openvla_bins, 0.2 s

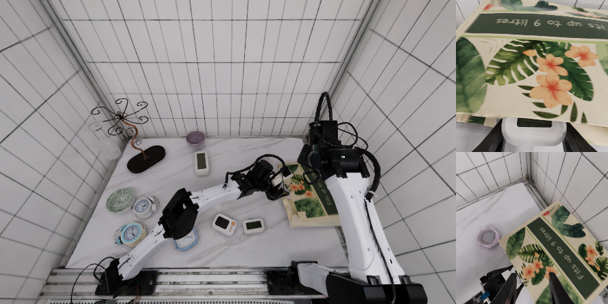R 303 23 618, 35 1 94, 87 38 -32, 33. L 248 164 787, 86 24 45, 19 66 -72, 53. Camera 800, 0 -65 -76

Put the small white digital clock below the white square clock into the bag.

128 128 128 128 128 128 91 128 128 128 128 128 128 99
